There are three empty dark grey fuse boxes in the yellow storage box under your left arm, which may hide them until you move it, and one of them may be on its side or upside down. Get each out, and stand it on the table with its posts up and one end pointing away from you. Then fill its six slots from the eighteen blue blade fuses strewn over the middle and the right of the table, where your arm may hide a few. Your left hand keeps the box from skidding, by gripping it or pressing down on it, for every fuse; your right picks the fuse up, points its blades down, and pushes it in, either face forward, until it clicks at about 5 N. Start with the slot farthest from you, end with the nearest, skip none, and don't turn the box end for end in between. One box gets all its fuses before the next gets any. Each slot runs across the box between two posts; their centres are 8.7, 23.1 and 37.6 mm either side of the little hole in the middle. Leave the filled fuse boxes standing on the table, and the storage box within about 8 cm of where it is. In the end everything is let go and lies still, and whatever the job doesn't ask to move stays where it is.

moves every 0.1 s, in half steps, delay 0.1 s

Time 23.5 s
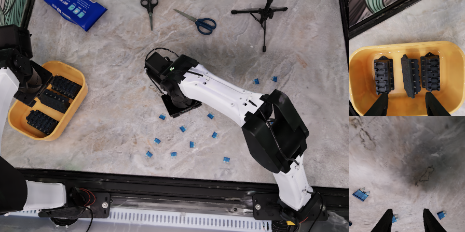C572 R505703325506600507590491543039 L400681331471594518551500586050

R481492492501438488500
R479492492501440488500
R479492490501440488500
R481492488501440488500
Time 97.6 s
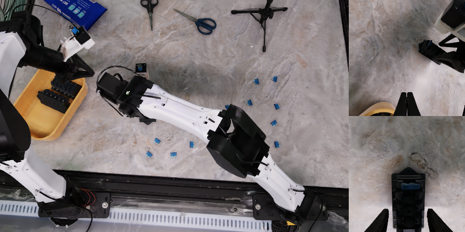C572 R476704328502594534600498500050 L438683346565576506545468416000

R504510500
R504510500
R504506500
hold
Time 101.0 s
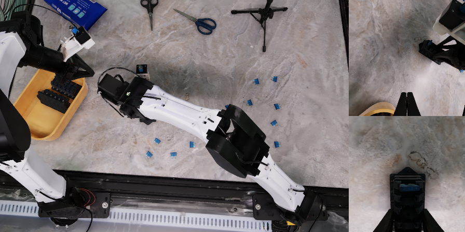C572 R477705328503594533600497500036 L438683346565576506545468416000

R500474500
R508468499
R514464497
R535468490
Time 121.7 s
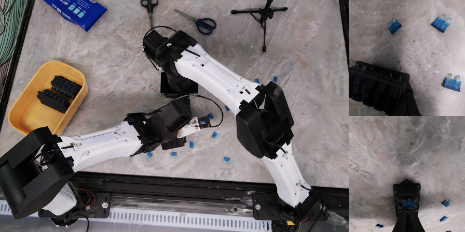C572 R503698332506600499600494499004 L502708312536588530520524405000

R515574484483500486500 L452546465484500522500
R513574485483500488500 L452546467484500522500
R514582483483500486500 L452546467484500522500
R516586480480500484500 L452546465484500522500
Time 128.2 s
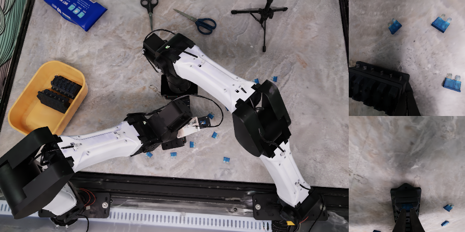C572 R503701332508600498600492499004 L502708312536588530520524405000

R500492500 L454546464482500522500
R508466495500502502500 L454546464484500522500
R515448490 L454546464482500522500
R528438483500516500500 L467524475489500515500
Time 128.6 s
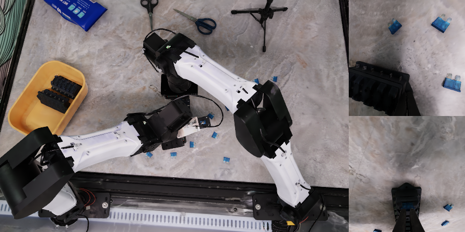C572 R503700332507600499600493499004 L502708312536588530520524405000

R540438476498526500500 L481500486494500505500
R548460473498542498500 L496478496502500498500
R556486472494552499500 L509456507507500489500
R560508478494560499508 L506450499509500485500
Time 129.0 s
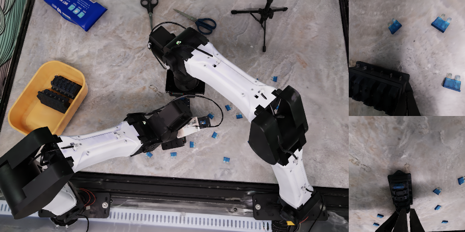C572 R508690329505600501599495489004 L502708312536588530520524405000

R559516486496564500508 L504444496512500483500
R558518494500564504515 L499430486514500479500
R556518498503564506511 L496420480516500476500
R557522502503564508515 L495418490506500475500
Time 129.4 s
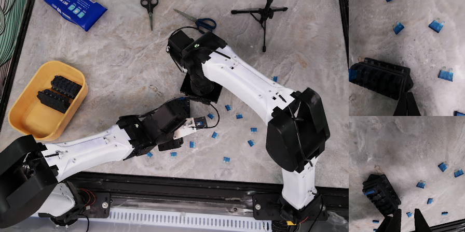C572 R519692326508600497592492462019 L500702310540585533521526406000

R557528506503564508510 L492422503494500479500
R553534509503564508510 L482444522474502484500
R549538509503562508505 L475454535461506488500
R541542508503562508500 L480462540452512487500
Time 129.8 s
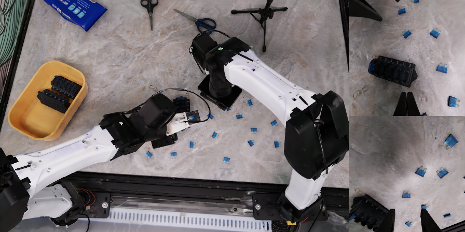C572 R531696325506600497577493436034 L497693313546583531525521406000

R537544508505562508500 L483478534446518487500
R525544510505560508500 L484488526442522486500
R517544510505558508500 L484488524440522486500
R505536512503548506500 L498486524442522484500
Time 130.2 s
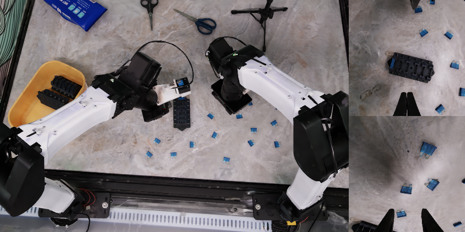C572 R538702325504600497556495417035 L493692325550586510525497403000

R501528510503538506500 L509488527440520482500
R497518506501526506500 L527498526442520482500
R498516502498518504500 L535502527442516484500
R500512498496512502500 L531496505452514487500
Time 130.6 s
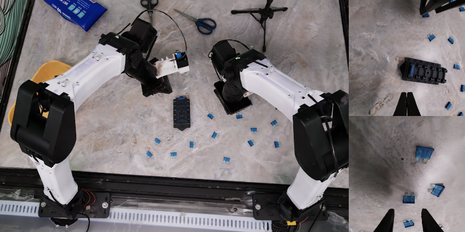C572 R538705327502600500543499410035 L494695338554583486518472406000

R500510498496510502500 L530496497456510486500
R502510496494508503500 L525494491459508488500
R501510494494506501500 L522492496467504489500
R501510494494506501500 L515500484473502491500
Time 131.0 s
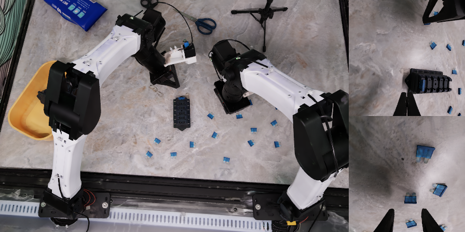C572 R538706327501600500540500408035 L500699343556577470512457411000

R501510494 L509500471477502492500
R501510494 L512496475483500492500
R504508496 L514500477487500493500
R504508496 L512500479489500493500
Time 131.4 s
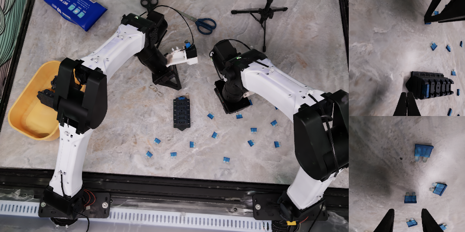C572 R538706327500600500538500407035 L501702342556575464511450414000

R504508496 L512504479491500493500
R502504496 L512502481491500493500
L514502481491500493500
L516500480493498493500
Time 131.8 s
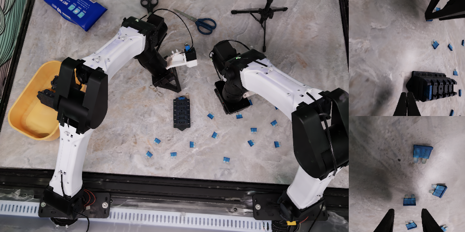C572 R538707327501600498538498407035 L500705341556574463511450414000

L514500479491498493500
L514496481491498493500
L515484486493498493500
L513482489493498493500
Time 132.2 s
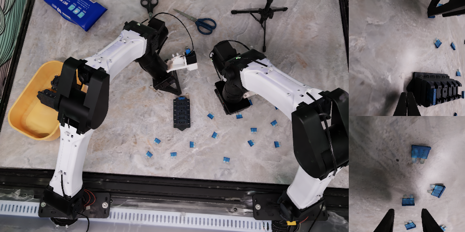C572 R538707327501600498538498407035 L501707340556574463511449415000

L513482485493500493500
L513482485493500493500
L513482485493500493500
L509482487493498495500
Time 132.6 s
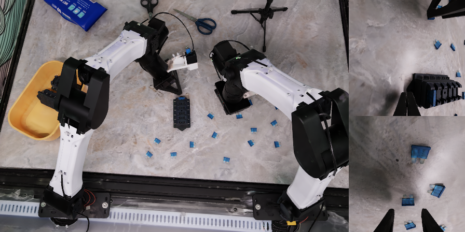C572 R538707327501600498538497407035 L501707340557573463510449415000

L505484489496498496500
L501486494
L500486498
L500486502
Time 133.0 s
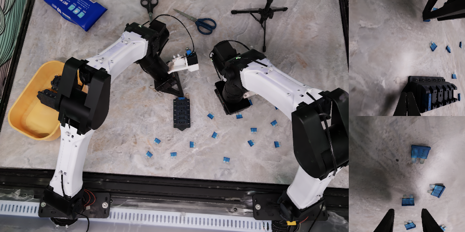C572 R538707327501600498538497407035 L502707338558571461510446417000

L500486502
L500488502
L500492502
hold
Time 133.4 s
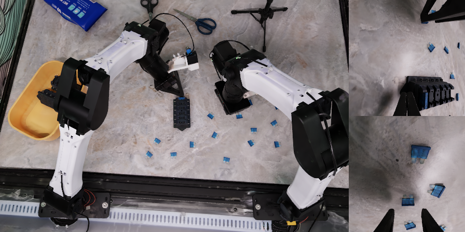C572 R538707327501600498538497407035 L502705339559571461510446416000

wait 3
R500502502
R500504502
R502510502500498500500
R502514502
R502516502502496500500
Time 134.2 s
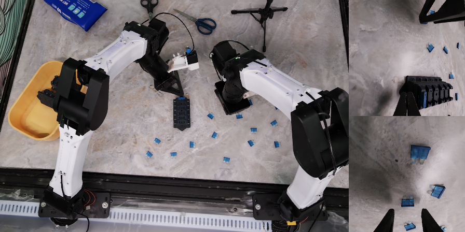C572 R538707327501600497538497407035 L502705338559571461510446416000

R504518502
R504516502
R502512504
R502508504
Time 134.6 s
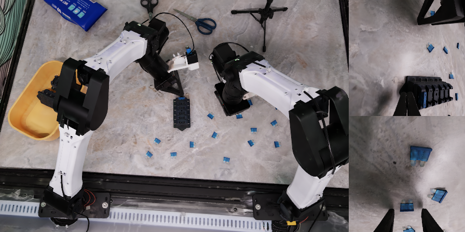C572 R538709326501600497538497408035 L503705339559571461510446416000

R502506504
R502506502
R502506502
R502504502
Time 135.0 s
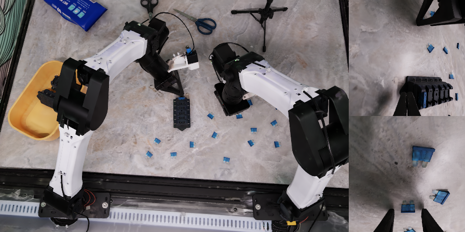C572 R538709327501600498539497408035 L503705339559571462510447416000

R502502502
hold
hold
hold
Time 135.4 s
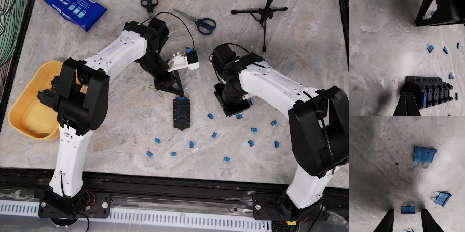C572 R538710327501600498539498408035 L503705339559571462510447416000

hold
R502500500500500500475
R502500500500500500475
R502500500500500500486
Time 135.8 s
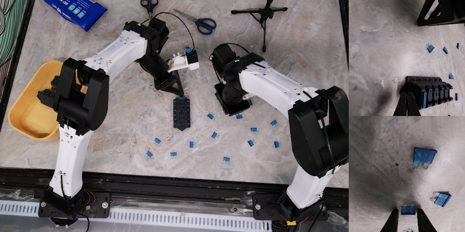C572 R538710327501600498540498408020 L503705339559571462510447416000

R500500500500500500493
R500500500500500500493
R500500500500500500493
R502492500500506500490
R506482499500510500490
R520462500500522500504
